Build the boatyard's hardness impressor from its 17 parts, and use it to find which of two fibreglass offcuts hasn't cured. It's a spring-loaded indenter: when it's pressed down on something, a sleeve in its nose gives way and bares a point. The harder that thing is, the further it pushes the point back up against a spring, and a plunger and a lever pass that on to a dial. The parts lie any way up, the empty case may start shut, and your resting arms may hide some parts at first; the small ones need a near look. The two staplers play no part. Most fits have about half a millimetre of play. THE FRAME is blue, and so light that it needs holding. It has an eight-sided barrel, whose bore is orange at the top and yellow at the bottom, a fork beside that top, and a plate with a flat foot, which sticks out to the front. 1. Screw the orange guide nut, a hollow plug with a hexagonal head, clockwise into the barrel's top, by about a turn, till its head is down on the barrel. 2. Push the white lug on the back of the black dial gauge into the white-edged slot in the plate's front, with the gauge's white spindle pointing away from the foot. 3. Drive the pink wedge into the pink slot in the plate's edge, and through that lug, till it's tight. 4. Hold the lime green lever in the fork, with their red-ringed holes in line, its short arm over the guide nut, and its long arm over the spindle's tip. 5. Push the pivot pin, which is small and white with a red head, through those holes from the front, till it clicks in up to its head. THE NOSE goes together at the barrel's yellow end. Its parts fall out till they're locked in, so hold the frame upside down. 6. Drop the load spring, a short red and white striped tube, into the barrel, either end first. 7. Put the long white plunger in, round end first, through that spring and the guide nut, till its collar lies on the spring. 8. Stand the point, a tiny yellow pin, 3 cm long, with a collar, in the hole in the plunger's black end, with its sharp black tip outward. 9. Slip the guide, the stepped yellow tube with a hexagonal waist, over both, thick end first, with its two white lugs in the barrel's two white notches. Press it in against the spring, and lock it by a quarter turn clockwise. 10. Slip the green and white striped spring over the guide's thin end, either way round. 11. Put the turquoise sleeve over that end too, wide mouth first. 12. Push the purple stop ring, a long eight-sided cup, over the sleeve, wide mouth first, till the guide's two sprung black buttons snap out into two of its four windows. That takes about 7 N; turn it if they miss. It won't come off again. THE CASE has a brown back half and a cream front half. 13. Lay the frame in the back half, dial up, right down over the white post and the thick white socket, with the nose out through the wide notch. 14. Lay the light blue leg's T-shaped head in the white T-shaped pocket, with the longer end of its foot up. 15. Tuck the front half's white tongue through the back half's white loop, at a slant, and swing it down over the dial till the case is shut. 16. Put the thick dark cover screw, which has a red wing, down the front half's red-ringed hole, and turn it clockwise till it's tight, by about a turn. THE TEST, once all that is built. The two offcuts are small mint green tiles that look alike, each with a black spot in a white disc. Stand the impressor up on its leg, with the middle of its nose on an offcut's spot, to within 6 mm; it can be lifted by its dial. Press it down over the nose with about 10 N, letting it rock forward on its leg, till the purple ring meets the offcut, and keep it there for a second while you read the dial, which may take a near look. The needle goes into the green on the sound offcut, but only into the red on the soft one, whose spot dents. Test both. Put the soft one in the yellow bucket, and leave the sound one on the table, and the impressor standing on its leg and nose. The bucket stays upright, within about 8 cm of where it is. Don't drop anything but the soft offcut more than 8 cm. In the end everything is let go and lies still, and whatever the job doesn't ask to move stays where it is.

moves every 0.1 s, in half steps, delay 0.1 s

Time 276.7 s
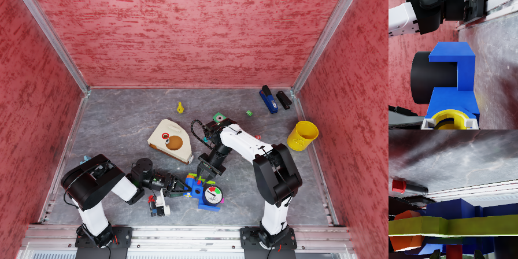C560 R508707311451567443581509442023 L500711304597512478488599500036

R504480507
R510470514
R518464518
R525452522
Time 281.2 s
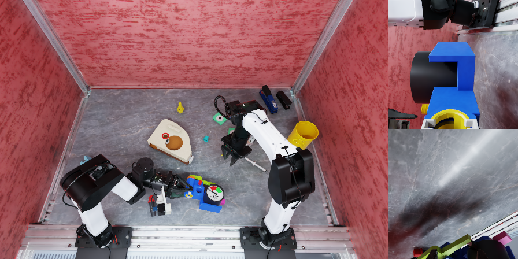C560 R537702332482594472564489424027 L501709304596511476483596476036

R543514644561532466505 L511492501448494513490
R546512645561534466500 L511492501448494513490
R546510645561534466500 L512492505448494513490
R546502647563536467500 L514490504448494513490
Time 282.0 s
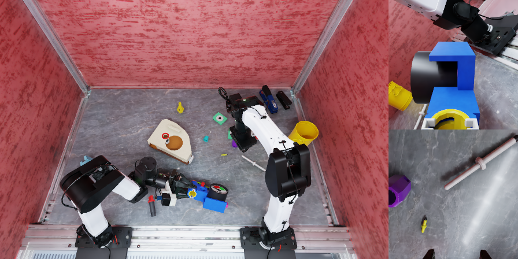C560 R553706349516599493536488408032 L504707303596510473474569433036

R556508644558536463505 L514490506450492514490
R553526643550534463500 L513488509452492514490
R551536635542530465500 L513492509456492513490
R543538621539524470500 L510494507463492510490
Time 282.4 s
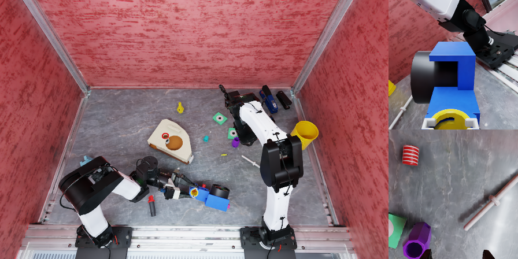C560 R561710359534594496521489403036 L505706303596510473471549417036

R537534602537518477500 L510494505471494506490
R532526589537514483500 L508494506478494504490
R525520587538510489500 L509492508484494502490
R520518586539508491500 L509492508490494501490
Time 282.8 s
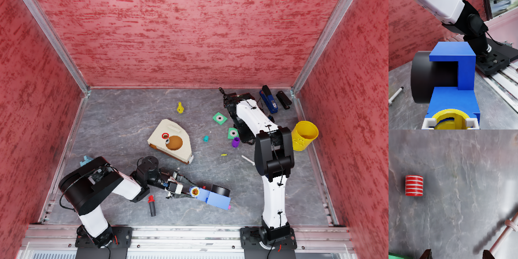C560 R566717363544589492512485402036 L506705303596510472471532410036

R516518585538506493500 L509492508494496500490
R512518586538504493500 L509492508496496499490
R510516587538504495500 L509492510498496499490
R510516587540504495500 L509492508498496499490
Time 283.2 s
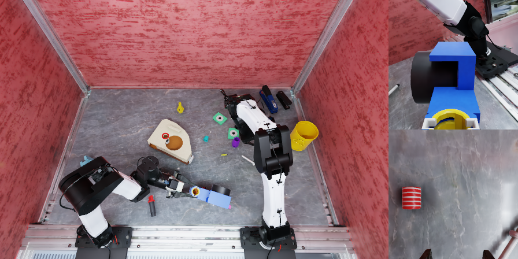C560 R568720364547588489509483402036 L506705303596510472471526408036

R512514586540504495500 L509492508498496499490
R510514585540502495500 L508494506
R507510583539502497500 L508494506
R505508582539502497500 L507494509
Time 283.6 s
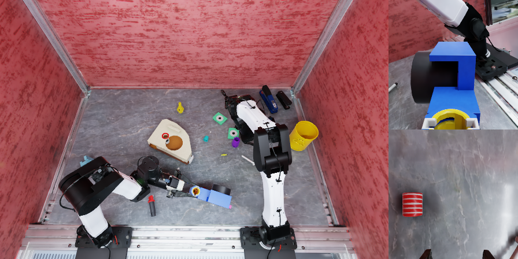C560 R570722365548587489508483402036 L507705303596509472471522407036

R504504580539502497500 L507494509503496497490
R504504578539502497500 L507494509504496499490
R504502578539502497500 L504496505
R504502578539502497500
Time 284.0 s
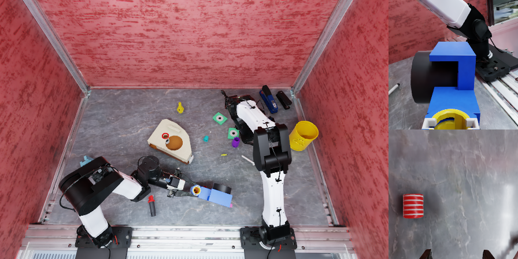C560 R570722365549587489508483402036 L507704303596509473472523407036

R501502575537502500500
R498504565534500501500
R493504554528500502500
R492506544524500504500
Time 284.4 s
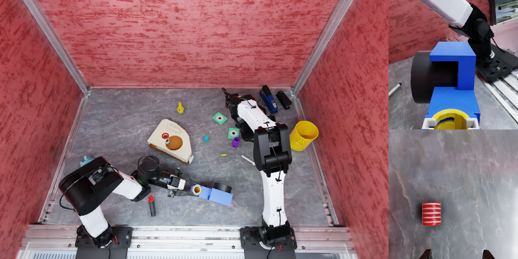C560 R571722370551586496507491401036 L507704304596509474473523407036

R491504536518500503500
R493504525514498504500
R494504516509498504500
R496502509
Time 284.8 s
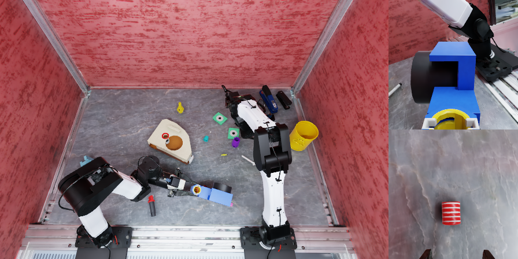C560 R571722374550587502507499400036 L507704304596509474473524407036

hold
R499500496
R498498494
R498498494
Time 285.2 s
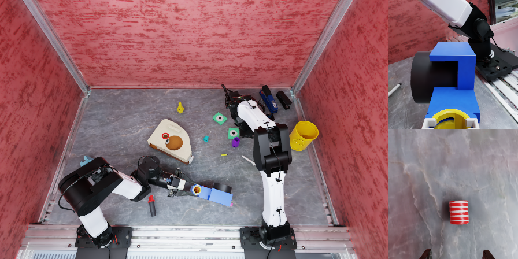C560 R570723375549587504507501400036 L507704304596509474472524407036

R499496496
R499496496
R498494499
R498494499
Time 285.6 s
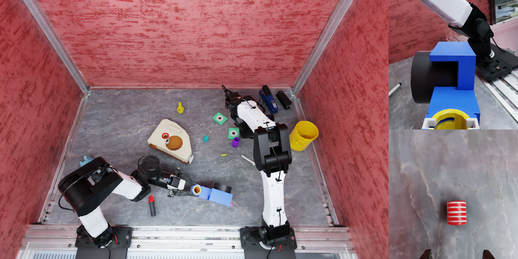C560 R570723375550587504507500400036 L507704304596509474472524407036

R498494499
R498494499
R498494499
R508510500500498500500
R517524501500496500500
R521528502501494502500
R522526510505496503500
R518520518507498502500
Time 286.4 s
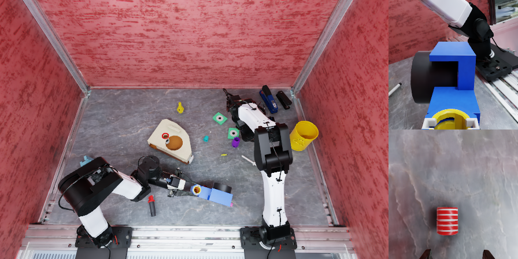C560 R573727373550587502509497400036 L507704304596509474472524407036

R512514520509498502500
R507512519509498502500
R508514512507498502500
R508512512
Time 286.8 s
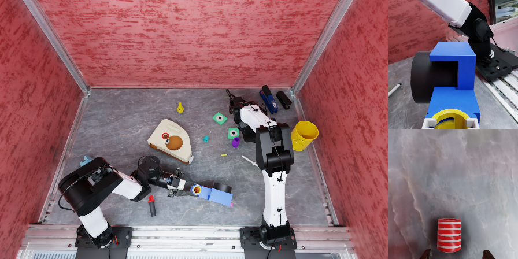C560 R575730373550587503510498401036 L507704304596509474472524407036

R510512514
R510512514
R508510512
R505508509
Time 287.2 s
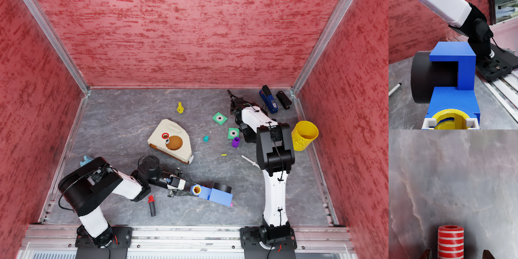C560 R576732374549587504511499401036 L507704304596509474472524407036

R503506510
R502506508
R502504508
R502504506
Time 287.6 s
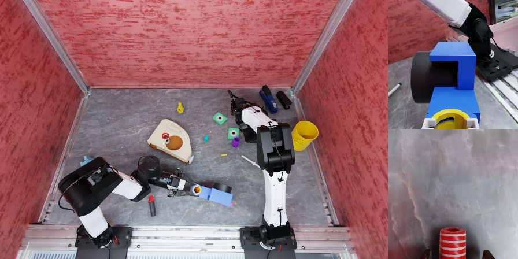C560 R576732374549587505511500401036 L507704304596509474472524407036

R501504504
R501504504
R501504502
hold
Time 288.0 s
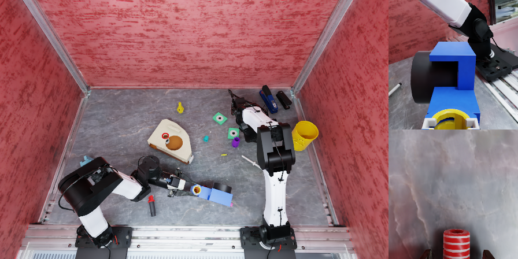C560 R576732375549587506511501401036 L507704304596509474472524407036

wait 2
R501504498
R501506498498502499500
R501506498
R501506498
R501506498
R501506498
R501506498
R501506498
R499506498
hold
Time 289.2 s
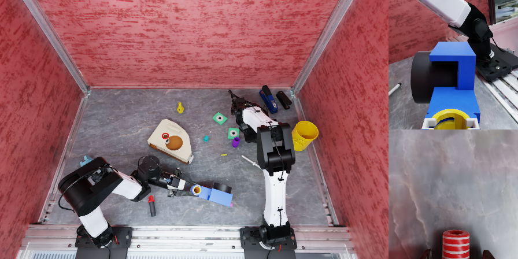C560 R577733375549587505510500401036 L507704304596509474472524407036

hold
hold
hold
hold
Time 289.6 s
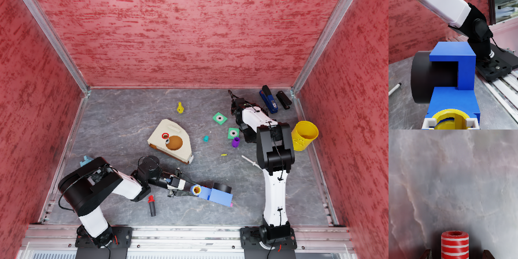C560 R577733375549587505510500400036 L507704304596509474472524407036

hold
R500498500500498500464
R500498500500498500464
R500498500500498500483
R500498500500500500482
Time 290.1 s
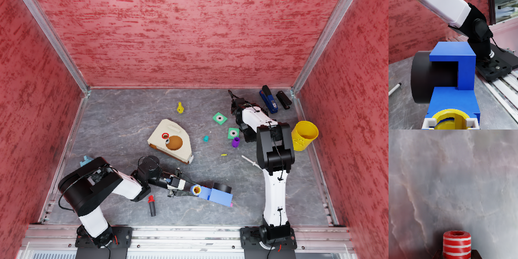C560 R577733375549587505510500400019 L507704304596509474472524407036

R500498500500500500482
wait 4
R500484500
R500468500
R484438496498494509490
R471412492498486515490
R453394482497478526490
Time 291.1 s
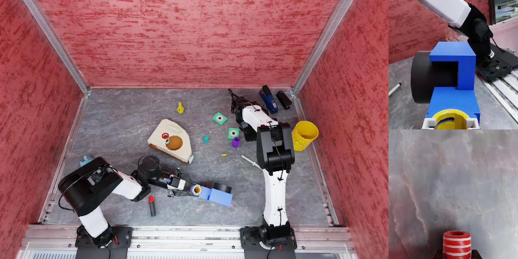C560 R576731375548587503511498401019 L507704304596509474472524407036

R441380477498470536490
R432380472497466540490
R425386463496462543490
R420396454494458543490
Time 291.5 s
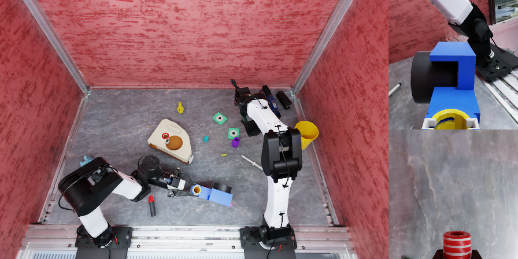C560 R570715372535593507522499402019 L507704304596509474472524407036

R421400448496458543490
R421400443498456542490
R423402443498456544490
R423414443498454544490
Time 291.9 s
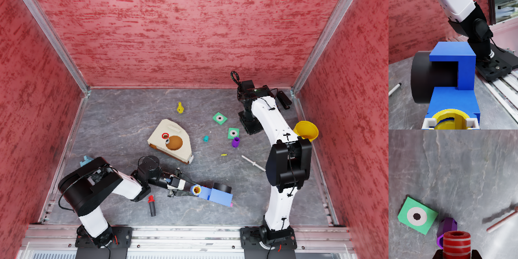C560 R561701366516598509539502408019 L507704304596509474472524407036

R423426443498454542490
R423448443496454543490
R422460445493454541490
R423472449494454543490
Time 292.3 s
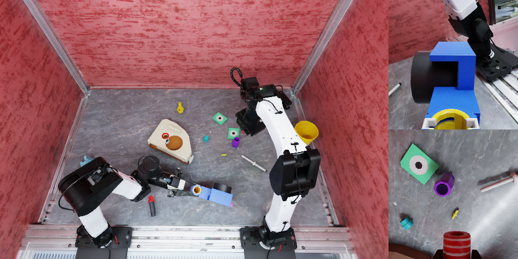C560 R552693358497600507556507417019 L507704304596509474472524407036

R423480449491454542490
R423482449494454543490
R424480447494454543490
R426478444494456545490
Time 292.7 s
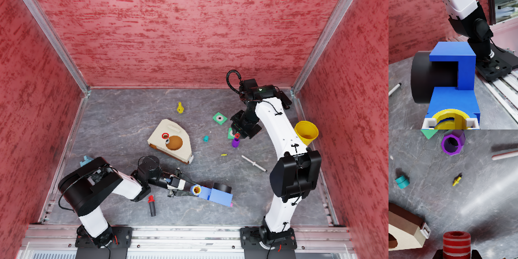C560 R544692353480598498569513429019 L507704304596509474472524407036

R428472446497456547490
R428468444498458551490
R428464444498458552490
R428460446501460554490
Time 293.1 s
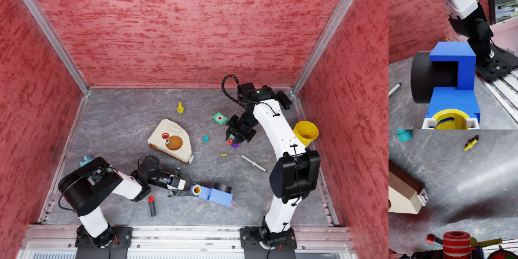C560 R536691346464593488578523442019 L507704304596509474472524407036

R430458445501462554490
R430454443501464556490
R429450439502464558490
R425450428496470553490
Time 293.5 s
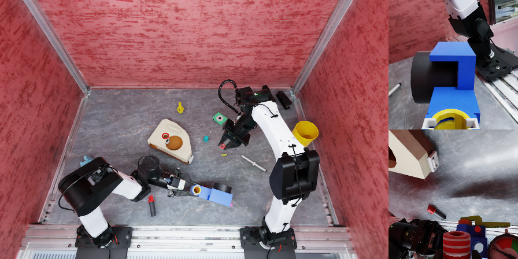C560 R528689340449583478581538455019 L507704304596509474472524407036

R424454418490476546490
R431456420488482539490
R438464416483488528490
R446472412478492517490
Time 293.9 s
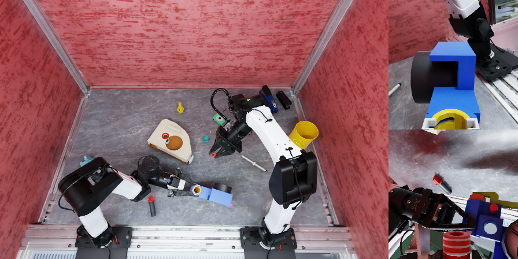C560 R519687330440573467579548462019 L507704304596509474472524407036

R449478409474496510490
R454482405470500502490
R462486403466502497490
R468486409467504495490
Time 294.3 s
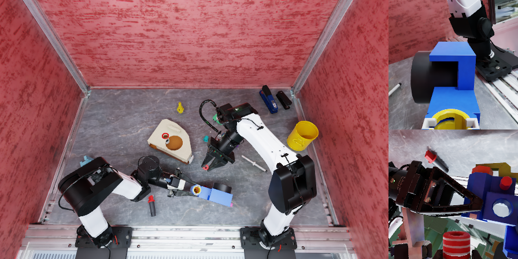C560 R512687317443569455582542461019 L507704304596509474472524407036

R473488414471504492490
R479488421473504493490
R484488428476504495490
R485486442479506498490
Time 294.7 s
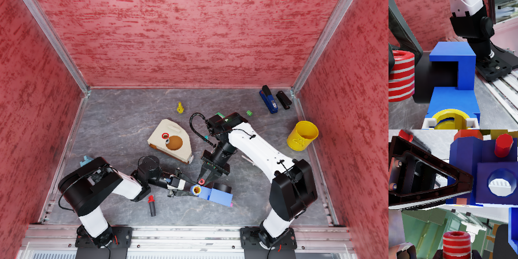C560 R509689305450568446586529458019 L507704304596509474472524407036

R485494463484506501490
R488502479489506505490
R486506487494504508490
R487502489495504510490
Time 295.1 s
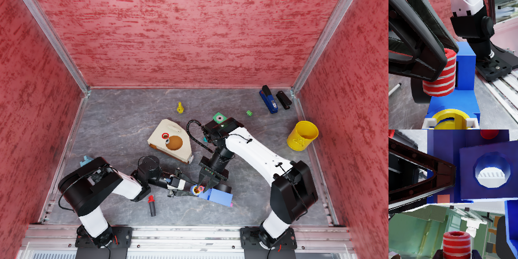C560 R509691300453567442587522455019 L507704304596509474472524407036

R486500494496504509490
R486502496495504510490
R487504498495502512490
R487508498495502510490
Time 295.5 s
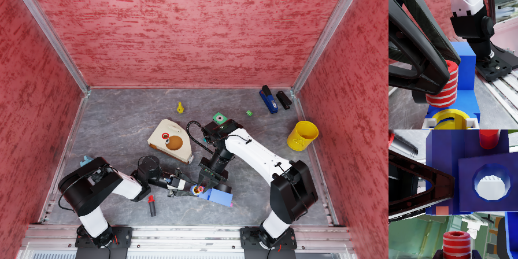C560 R509692301453567443586522455019 L507704304596509474472524407036

R487506498495502510490
R486504496495502510490
R488500495495502510490
R490498493495502510490
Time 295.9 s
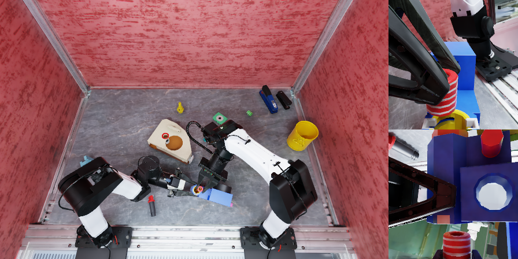C560 R508694301452567443586523455019 L507704304596509474472524407036

R490496493492502509490
R490496493492502509490
R490496495494502508490
R493498496495502505490
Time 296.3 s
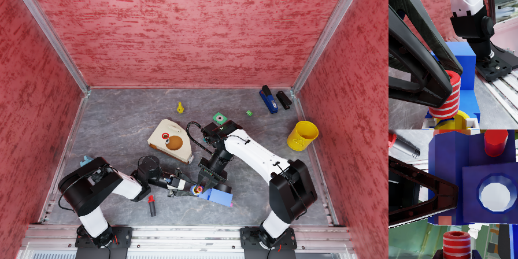C560 R508694301451565442585524454019 L507704304596509474472524407036

R495498497
hold
hold
hold
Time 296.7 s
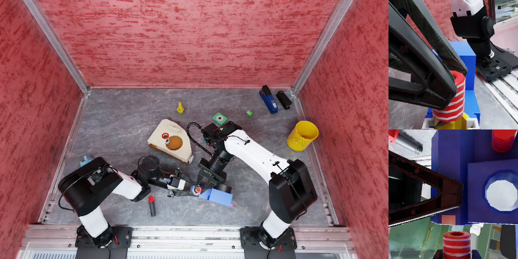C560 R507693300449563442585525453019 L507704304596509474472524407036

hold
R500504500
R500506500
R499510502498498499490
R499512502
R499512502
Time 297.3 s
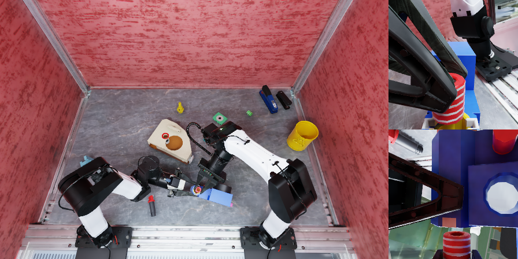C560 R507694301449563441585524453019 L507704304596509474472524407036

R499508502
R499508502500496500490
R499510502
R499512502
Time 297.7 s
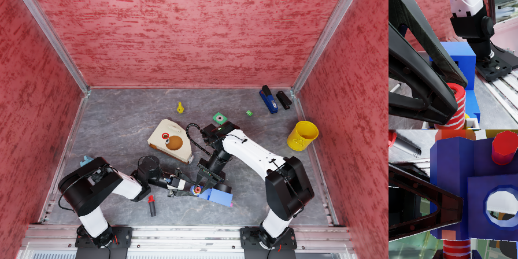C560 R506696301450562440585523453019 L507704304596509474472524407036

R499510502
R499510502500496500490
R501510502
R501508502
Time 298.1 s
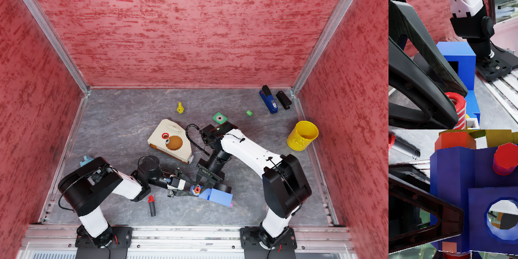C560 R506697301450562439585523453019 L507704304596509474472524407036

hold
hold
hold
R500500500500498500514
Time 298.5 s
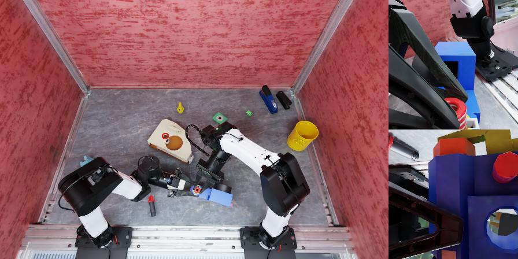C560 R506698301451562439586522454019 L507704304596509474472524407036

R500500500500500500513
R507488510499500498512
R514478519
R516464543509502508500
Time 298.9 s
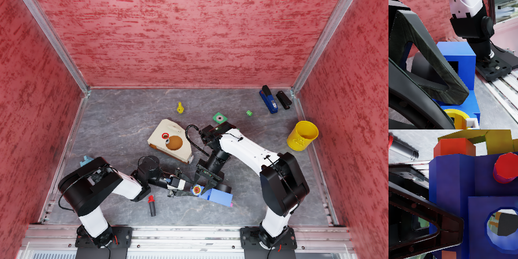C560 R506698302451561438586523454031 L507704304596509474472524407036

R518456563515502516500
R515456575524500524500
R509460576529498529500
R508464573532496532500
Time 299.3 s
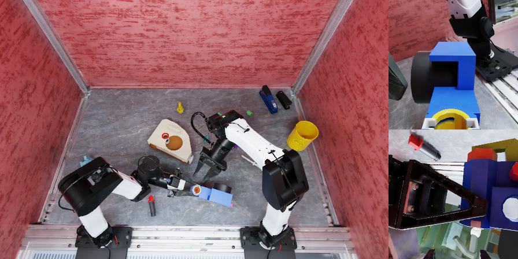C560 R507692313444562445582535456031 L507704304596509474472524407036

R507464575535496536500
R509472581539496535500
R510480585543496534500
R511498588546494529500
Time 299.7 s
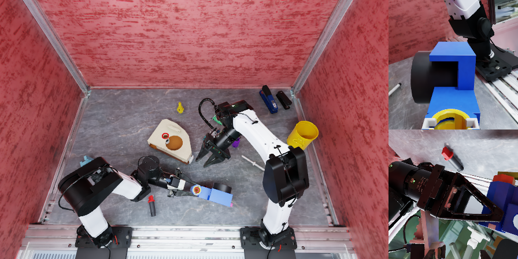C560 R509687324435561455576555464031 L507704304596509474472524407036

R510512595551492525500
R507514577542492517500
R510522578544490515500
R515526581545490512500
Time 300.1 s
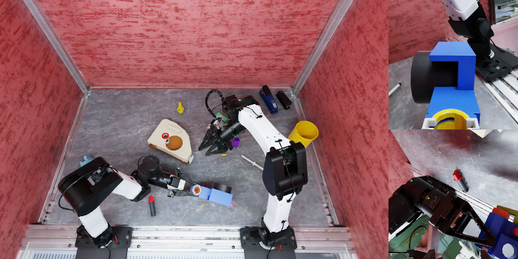C560 R511689336430562465570567477031 L507704304596509474472524407036

R516528579543492511500
R529532581546492508500
R538534581552490506500
R535528571547492503500
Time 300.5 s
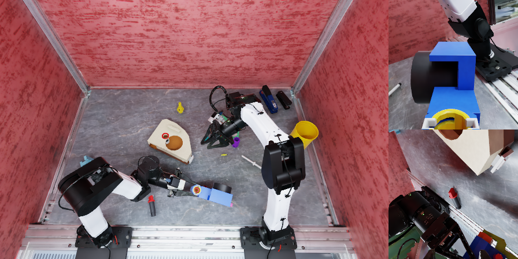C560 R514694345427563472567574492031 L507704304596509474472524407036

R550528565548492501500
R562528557550490500500
R558526544543492498500
R571526532543490496500
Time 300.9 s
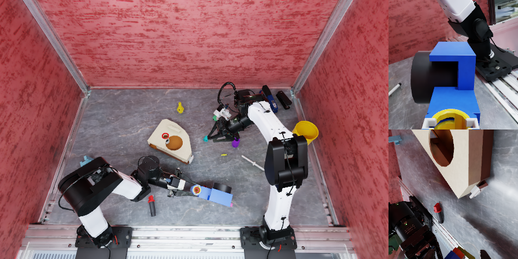C560 R521698354427566483565575509031 L507704304596509474472524407036

R577520522546488495500
R573512516546488495500
R580504512550488492500
R583496507554486491500
